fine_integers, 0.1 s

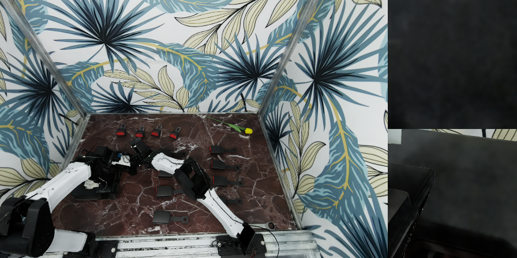R 325 259 55, -21 89 -39, 97 24 2, 0. L 239 247 60, 1 -12 -99, 100 0 1, 93. Camera -74 -72 894, 61 -6 -79, -4 -100 4
32537,25854,5537,-12745,-16456,-8608,0,23900,24700,6028,21515,21585,-1256,9280

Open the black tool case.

32796,25396,3945,-13232,-16403,-8436,0,23483,24746,5770,21556,21652,-1353,9280
